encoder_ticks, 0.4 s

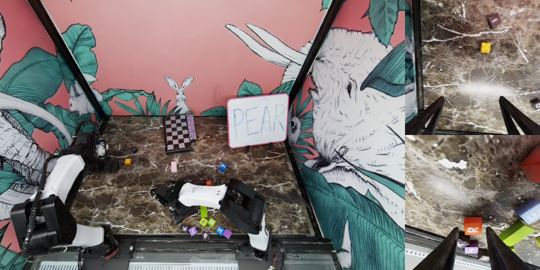R joints 68 109 72 -54 0 35, 126 5 26, -2 -1 -100, 54 -84 0, 48. L joints 14 82 62 -53 2 6, 296 366 127, 28 3 -96, 11 -99 0, 93. Camera -111 -73 895, 62 1 -78, 1 -100 0
2816,3293,2867,1434,2046,2443,48,2203,2978,2756,1442,2067,2113,93

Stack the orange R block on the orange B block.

2817,3302,2848,1465,2052,2443,21,2203,2978,2756,1442,2067,2113,93
